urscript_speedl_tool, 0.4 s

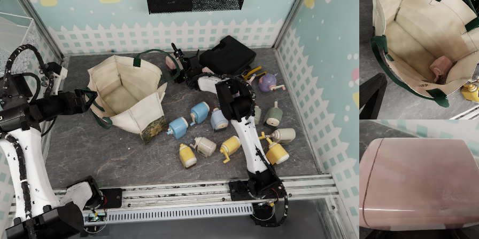R -10 861 765, -46 54 70, 84 0 55, 61. L -302 571 403, 44 54 72, 88 -40 -24, 94. Camera 873, 0 87 49, 100 0 0

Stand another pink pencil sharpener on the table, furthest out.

speedl(in_tool([0.001, 0.002, 0.000, -0.01, 0.01, 0.01]), a=5) # right
rq_move(33) # right
speedl(in_tool([0.001, 0.000, 0.000, 0.00, 0.00, 0.00]), a=5) # left
rq_move(0) # left
